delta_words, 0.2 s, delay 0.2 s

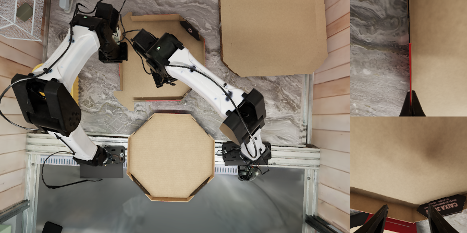R -26 658 159, 1 100 -1, 93 -1 38, 59. L -228 710 247, 0 100 -1, 100 0 2, 1. Camera 739, 0 100 2, 100 0 0

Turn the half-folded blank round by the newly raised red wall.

R right 0 open 1 L up 1 tipaway 0 open 29
